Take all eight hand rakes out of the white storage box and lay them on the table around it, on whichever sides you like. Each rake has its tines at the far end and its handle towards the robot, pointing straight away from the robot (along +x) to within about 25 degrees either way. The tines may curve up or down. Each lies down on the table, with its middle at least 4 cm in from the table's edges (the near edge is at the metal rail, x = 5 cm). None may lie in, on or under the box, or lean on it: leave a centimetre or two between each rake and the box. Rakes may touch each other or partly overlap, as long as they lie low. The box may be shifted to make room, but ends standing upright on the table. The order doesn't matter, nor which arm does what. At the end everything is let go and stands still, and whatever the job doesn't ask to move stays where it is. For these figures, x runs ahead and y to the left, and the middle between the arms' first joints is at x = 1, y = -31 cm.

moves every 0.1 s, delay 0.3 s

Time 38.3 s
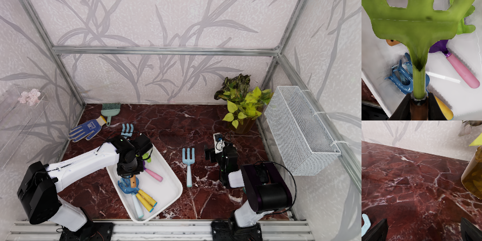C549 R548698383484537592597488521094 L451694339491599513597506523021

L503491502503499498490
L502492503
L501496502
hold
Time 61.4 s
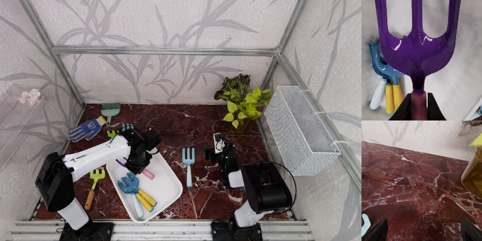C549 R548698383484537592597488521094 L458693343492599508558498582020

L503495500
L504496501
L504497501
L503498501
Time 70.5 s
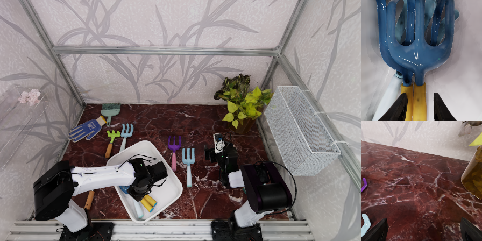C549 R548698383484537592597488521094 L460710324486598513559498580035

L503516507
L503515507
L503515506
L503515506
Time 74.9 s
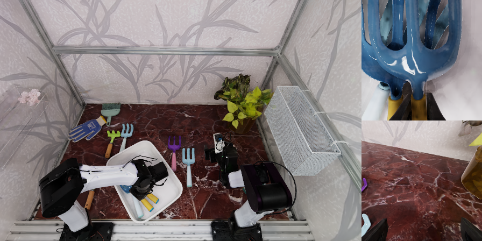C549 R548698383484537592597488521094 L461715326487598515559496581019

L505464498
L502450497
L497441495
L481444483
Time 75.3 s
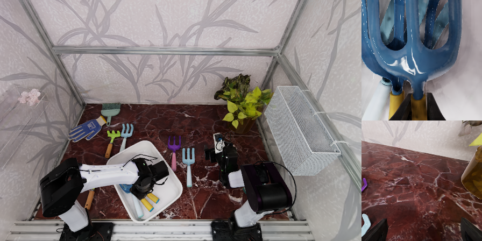C549 R548698383484537592597488521094 L463711327487598513559497581019

L467452473
L469470474
L477485482
L487497490499499503490
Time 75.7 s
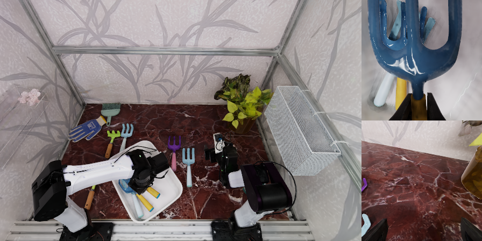C549 R548698383484537592597488521094 L461695325490598515559494580019

L493500493
L496499495
L497499496
L497499497
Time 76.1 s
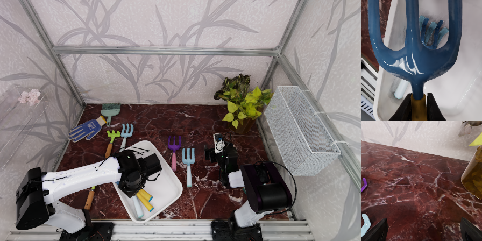C549 R548698383484537592597488521094 L457692322488598513559496580019

L497498498
L499497500
L500497500
hold
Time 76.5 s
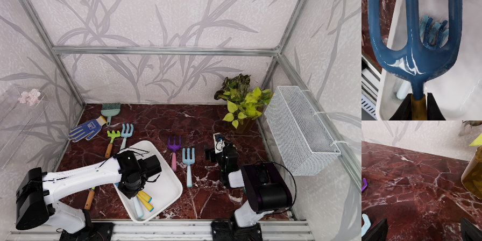C549 R548698383484537592597488521094 L456692320487598513559497581019

hold
hold
hold
hold
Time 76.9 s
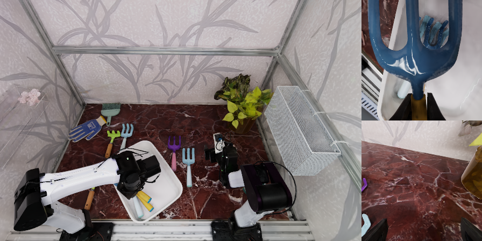C549 R548698383484537592597488521094 L456692320488598513559496581019

hold
L499500509501503500490
L498500517501506500490
L495500540500513500490
L494500563500520499490
L495499582500528499490
L499500591501535498490
L500500594502539498490
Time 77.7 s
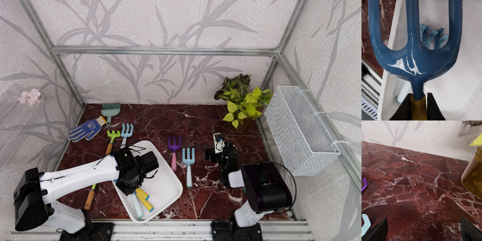C549 R548698383484537592597488521094 L452691328487598513563498578019

L500501594502541498490
L500501595502541498490
L499501595502541498490
L499501595502541498490
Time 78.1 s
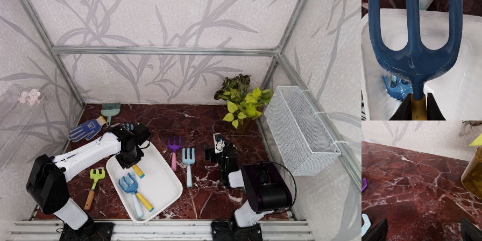C549 R548698383484537592597488521094 L448691356490599514581500559019

L498501594502540498490
L497502583502537499490
L496504572501534500490
L498511547499527500490
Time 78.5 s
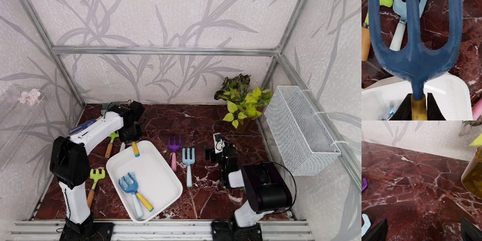C549 R548698383484537592597488521094 L445691386496598517596499529019

L500516531498521499490
L501536512496514499490
L503550509497509498490
L503560509499505498490
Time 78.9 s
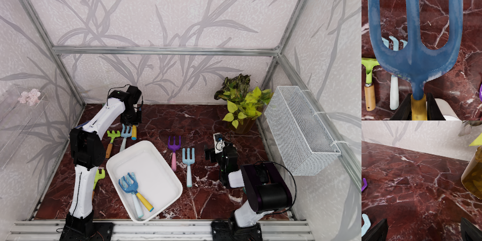C549 R548698383484537592597488521094 L443692404500598519600499503019

L504560514501503497490
L505547520505502496490
L506538522506501496490
L505527520506501496490
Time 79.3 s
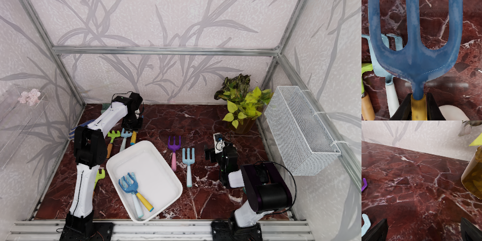C549 R548698383484537592597488521094 L442706401499599510600502497019

L504520518505501496490
L503515515504501496490
L503514513503501496490
L502514511502501497490
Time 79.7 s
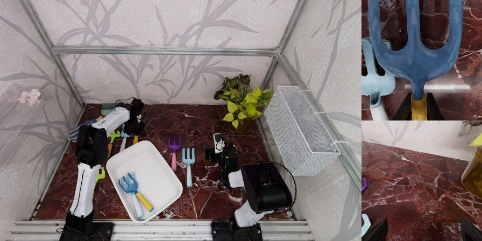C549 R548698383484537592597488521094 L443713403499599513600501496019

L502514510501501497490
L502514509501500497490
L502513509501500497490
L501510508501500497490
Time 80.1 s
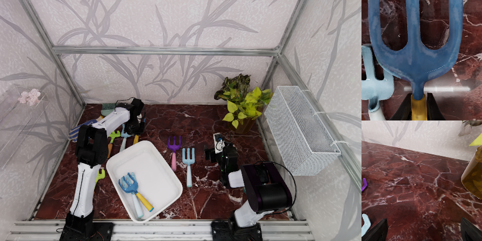C549 R548698383484537592597488521094 L443713404500599515600501496019

L501505507
L501501505
L502501504
L501501503
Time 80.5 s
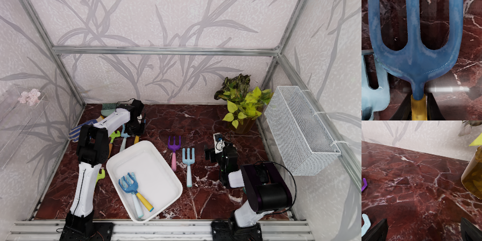C549 R548698383484537592597488521094 L443716405502599514600499496019

L501501503
L501501503
L501501502
hold
hold
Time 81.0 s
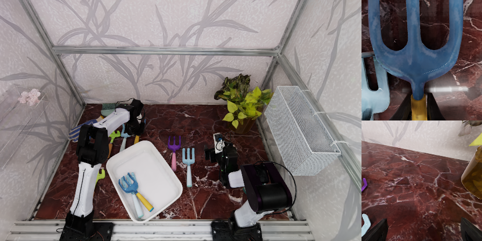C549 R548698383484537592597488521094 L444716406503599515600498496019

hold
L500501501501500501518
L500501501501500501518
L500501500501500501515
L499499495
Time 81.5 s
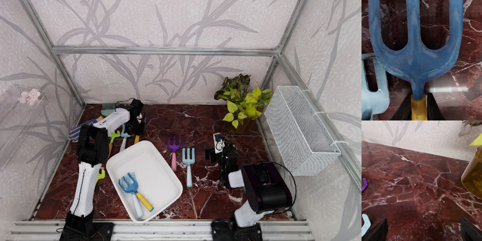C549 R548698383484537592597488521094 L444716406503599515600497496021

L498497493
L498498493
L497498493
L497498493
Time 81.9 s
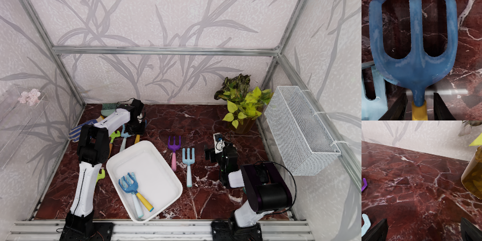C549 R548698383484537592597488521094 L444717408503598517600497496036

L497491494
L498484494
L500464494
L501443495
L507430486501496498500
L511426472502492498500
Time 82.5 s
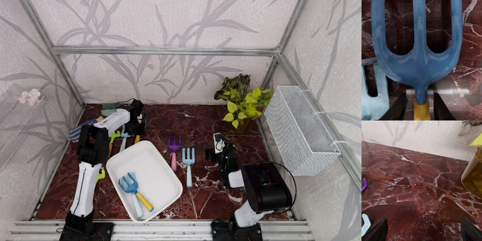C549 R548698383484537592597488521094 L443717405501599513600500496036

L517444444500485498500
L522461426499481499500
L525479418499477499500
L526487424501474499500
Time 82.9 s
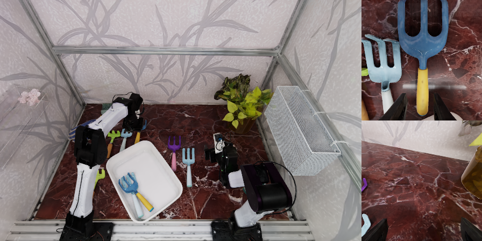C549 R548698383484537592597488521094 L444700399500599514600500502036

L525490430503472498500
L524490432505470498500
L524489432505469498500
L525490430505469498500
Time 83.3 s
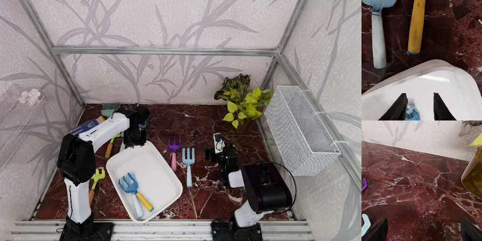C549 R548698383484537592597488521094 L452697368494600506598505520036

L525491429505468498500
L523493426503468499500
L519497427502468500500
L516501429501468501500
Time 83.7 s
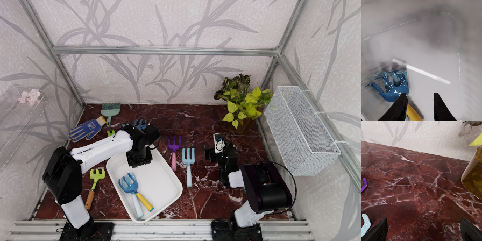C549 R548698383484537592597488521094 L460696344491599508591505542036

L511511443501472501500
L508518455500475501500
L505518474500481499500
L506516488500487497500
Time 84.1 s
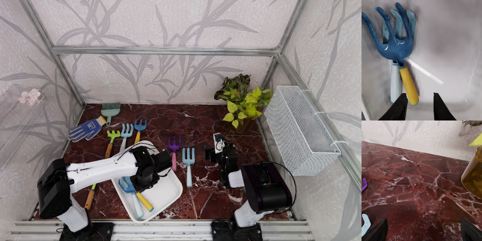C549 R548698383484537592597488521094 L467698320487599508580506560036

L507510496500492497500
L507506498499495497500
L507502498499497498500
L505502497
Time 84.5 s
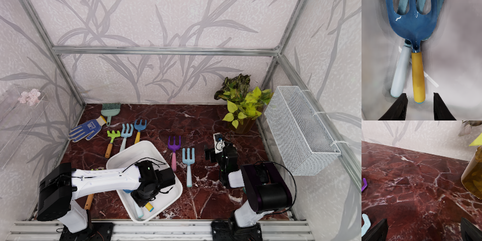C549 R548698383484537592597488521094 L467704315485599507570505571036

L503501496
L502501496
L502501497
L502500498
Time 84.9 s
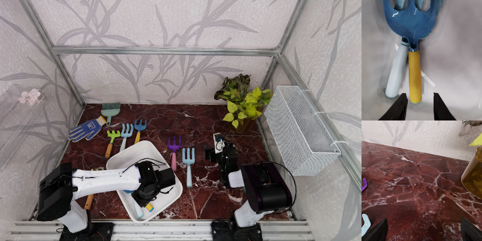C549 R548698383484537592597488521094 L468704315487599508569503573036

L502499499
L502498499
L502498500
L501498501
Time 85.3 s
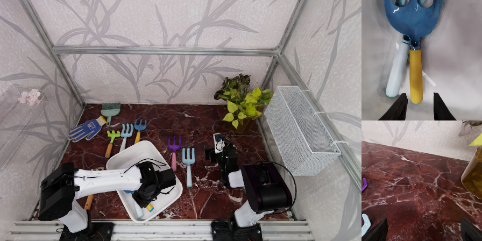C549 R548698383484537592597488521094 L468705314486599506568505573036

L501498501
hold
hold
hold
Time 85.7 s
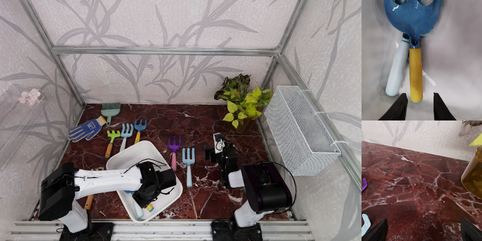C549 R548698383484537592597488521094 L468704314487599506568505573036

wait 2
L501504504501500498500
L504507508502500495500
L500515509502500496500
L494523509502500497500
L491526507501500499500
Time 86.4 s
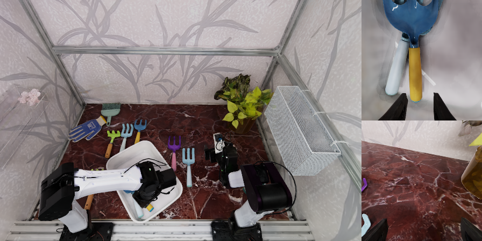C549 R548698383484537592597488521094 L469704314488599507568504573036

L492525506501500500500
L496520505
L495518504500501500500
L495514503
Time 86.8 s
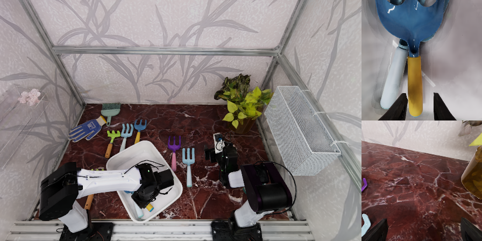C549 R548698383484537592597488521094 L466711315487599506567504574036

L496510503
L497508502
L498506503
L498505502
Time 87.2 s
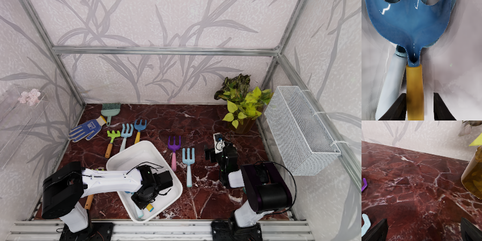C549 R548698383484537592597488521094 L465714315487599506568505573036

L497505502
L497505502
L497504502
L499502502
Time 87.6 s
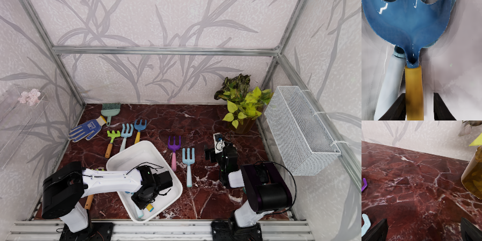C549 R548698383484537592597488521094 L465715315487599506568505573036

hold
hold
hold
hold
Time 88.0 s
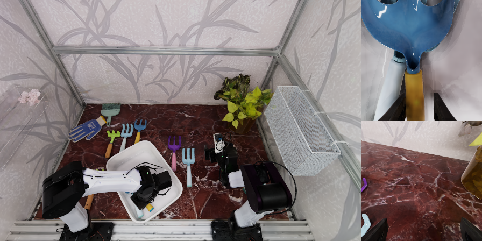C549 R548698383484537592597488521094 L465716316487599506568504573036

hold
L498500499500500501464
L497500497500500501464
L495500495500500501478
L494500494500500501478
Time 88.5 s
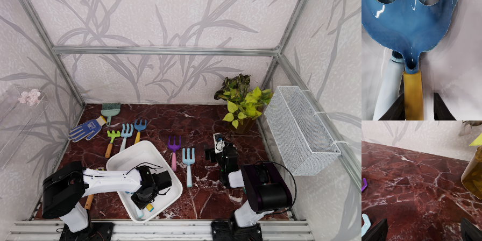C549 R548698383484537592597488521094 L465716316488599506568504573022

L495495494500500501478
L495491495
L495476495
L496461495
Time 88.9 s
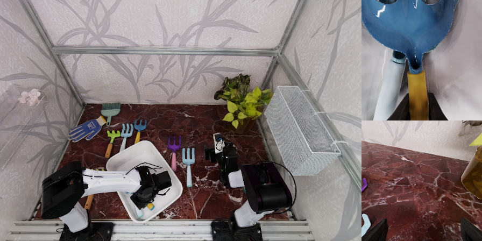C549 R548698383484537592597488521094 L464716316488599506568504573022

L496444495
L496435495
L479442485
L462451476499499503490
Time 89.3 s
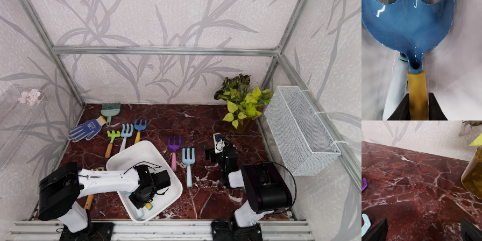C549 R548698383484537592597488521094 L464709316487599506568504573022

L464469477498499504490
L474483484498499504490
L486495490498499504490
L492499493498500504490
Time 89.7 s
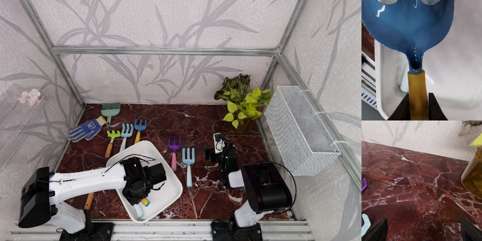C549 R548698383484537592597488521094 L459693313491599508568500573022

L495498494
L496497495
L498497496
L499498498
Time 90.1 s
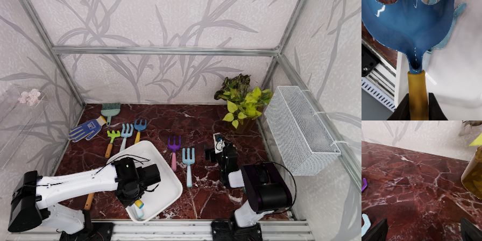C549 R548698383484537592597488521094 L456692311488599507568503573022

L501498499
L502498500
L502498500
L503498501
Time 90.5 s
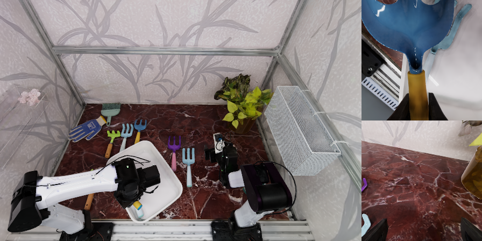C549 R548698383484537592597488521094 L455692310486599506568506573022

L503499501
L502499500
hold
hold
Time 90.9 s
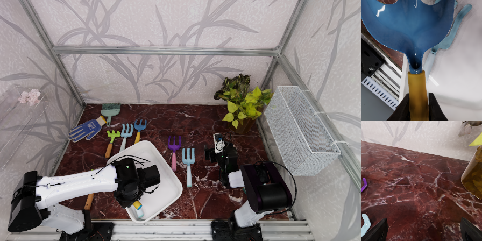C549 R548698383484537592597488521094 L455691310486599506568505573022

L503500508500502499490
L505500516501504498490
L512500539501511496490
L517500561502518494490
L524500580503525493490
L528501588505531492490
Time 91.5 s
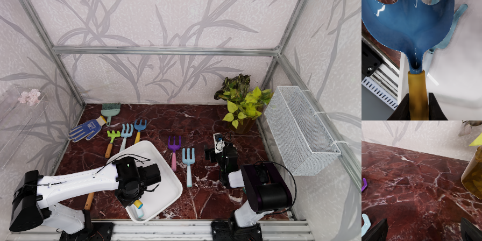C549 R548698383484537592597488521094 L456691313486599505570506572022

L530500591506534492490
L530500591507535492490
L530499592508536492490
L530499591509536492490
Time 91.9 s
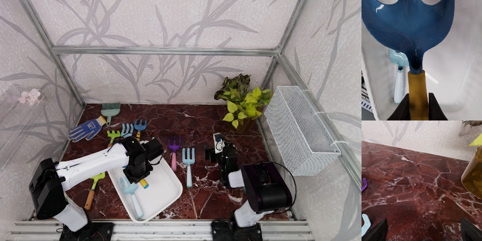C549 R548698383484537592597488521094 L462692339494600507582501557022

L529499591509535493490
L529498591510535493490
L526503584509532494490
L521508574507529497490
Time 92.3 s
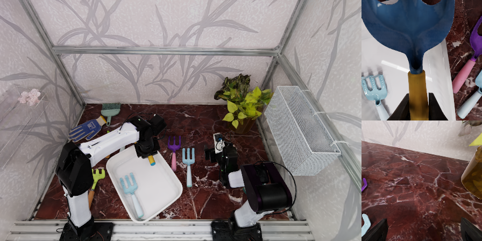C549 R548698383484537592597488521094 L470692366503599512595493531022

L513527550501523500490
L508544532495517503490
L502555513491511506490
L500555506491507506490
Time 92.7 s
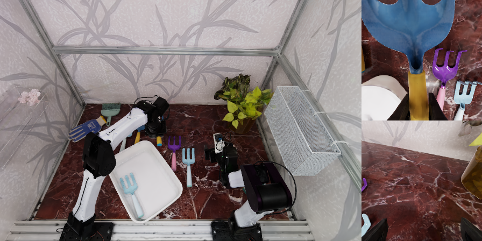C549 R548698383484537592597488521094 L479694392513598518599486504022

L498543503493504504490
L498530505496503502490
L500515508
L500507509501501499490
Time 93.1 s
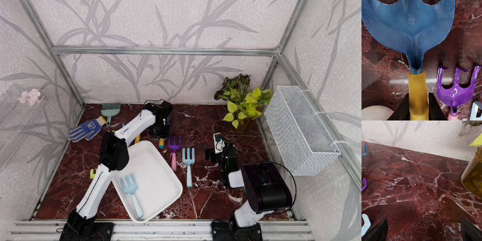C549 R548698383484537592597488521094 L479713393506600504600494497022

L500504508
L500504508
L499505507
L499505507
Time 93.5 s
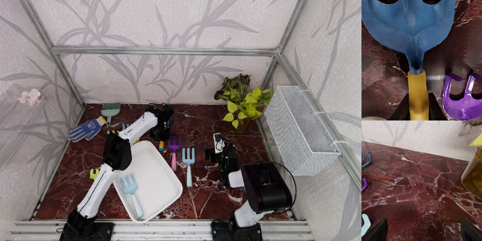C549 R548698383484537592597488521094 L479715393505600503600495497022

L500505508
L499505507
L499503506
L500503504
L501502502
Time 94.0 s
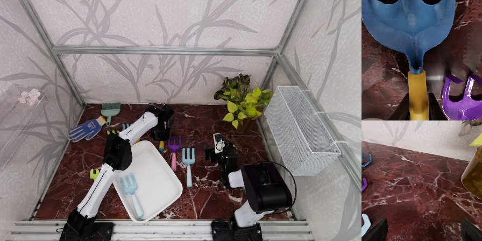C549 R548698383484537592597488521094 L479716394506600503600495496022

L501502501
hold
hold
hold
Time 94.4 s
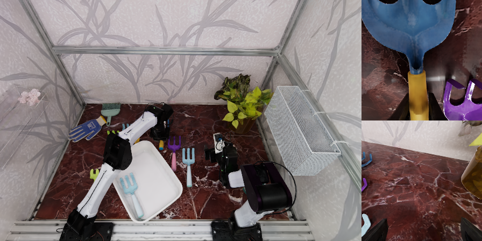C549 R548698383484537592597488521094 L479716395506600503600494496022

hold
L500501499500500500514
L500501499499500500514
L500501499499500500513
hold
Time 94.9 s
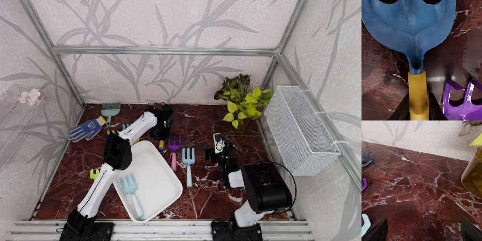C549 R548698383484537592597488521094 L479716395506600504600494496023

L499498499
L499497499
L499497499
L500497499
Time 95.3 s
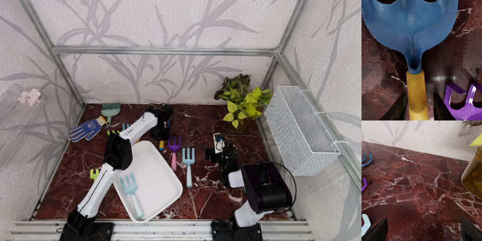C549 R548698383484537592597488521094 L479718395506600503600494496035

L500491500502500499500
L500484500503500498500
L500465500507500496500
L500446500510500494500
L502431503514500492500
L505423507517500490500
L501440494513498493500
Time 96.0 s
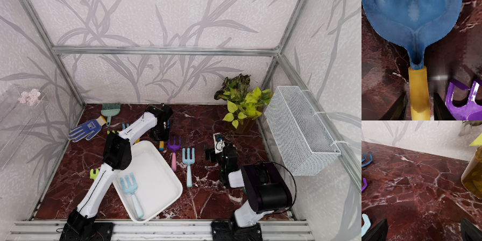C549 R548698383484537592597488521094 L478715393506600502600494496035

L496461480508495497500
L490481457502491502500
L487488443501487504500
L487487432501484505500
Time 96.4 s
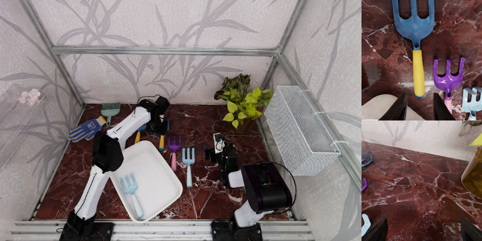C549 R548698383484537592597488521094 L477698391512598513599488496035

L487484431502482505500
L485483433504481506500
L481488432503479507500
L478492428502479508500
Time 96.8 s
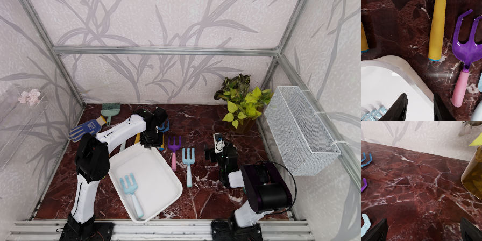C549 R548698383484537592597488521094 L471697368502600506600497507035

L476493426501478509500
L474494425501478510500
L472495424501478511500
L473496432501479511500
